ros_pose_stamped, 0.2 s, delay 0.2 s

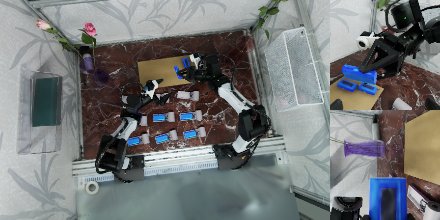R 438 -46 176, 29 88 -37, 1 -39 -92, 37. L 365 40 218, 44 -90 -2, -88 -43 19, 86. Camera 108 72 1103, 16 -2 -99, -11 -99 0
right_pose: {position: {x: 0.4382, y: -0.0465, z: 0.1756}, orientation: {x: -0.823, y: 0.077, z: -0.124, w: 0.549}}
right_gripper: {position: 0.0369}
left_pose: {position: {x: 0.3646, y: 0.0396, z: 0.2178}, orientation: {x: 0.639, y: -0.318, z: 0.555, w: 0.427}}
left_gripper: {position: 0.0855}

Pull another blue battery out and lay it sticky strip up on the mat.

right_pose: {position: {x: 0.4448, y: -0.0625, z: 0.1367}, orientation: {x: -0.908, y: 0.025, z: -0.175, w: 0.379}}
right_gripper: {position: 0.0000}
left_pose: {position: {x: 0.3311, y: 0.0388, z: 0.1778}, orientation: {x: 0.794, y: -0.243, z: 0.448, w: 0.331}}
left_gripper: {position: 0.0863}
